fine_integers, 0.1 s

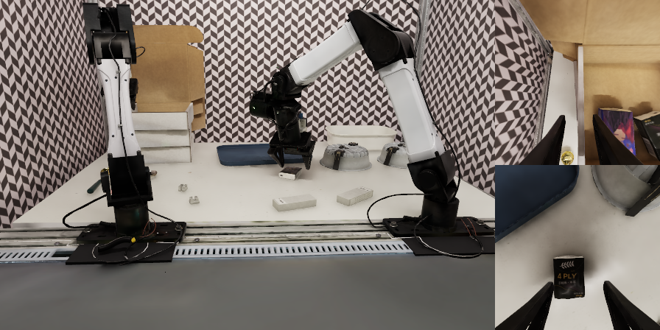R 314 -65 41, 33 -22 -92, -46 -88 5, 68. L 515 448 177, 63 3 -78, 4 -100 0, 36. Camera -633 101 340, 95 -3 -30, -4 -100 0
31435,-6452,4139,28644,-6913,5670,6826,51505,44753,17748,-29491,-611,-10405,3612

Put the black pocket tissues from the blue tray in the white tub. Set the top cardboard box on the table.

32528,-5688,2111,28980,-7032,6091,6930,52671,44657,16395,-29407,-468,-10624,3624
